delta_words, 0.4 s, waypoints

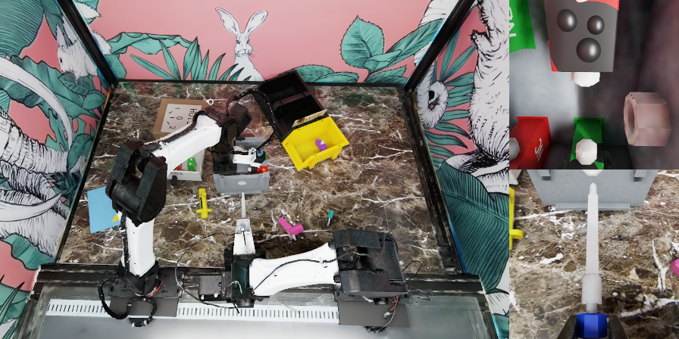R -28 803 205, -4 65 76, 100 0 5, 21. L -87 805 426, -1 100 1, 5 1 -100, 20. Camera 875, 0 88 47, 100 0 0

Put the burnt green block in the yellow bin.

R right 0 tipaway 0 close 21 L right 24 up 3 away 1 tipright 1 close 2
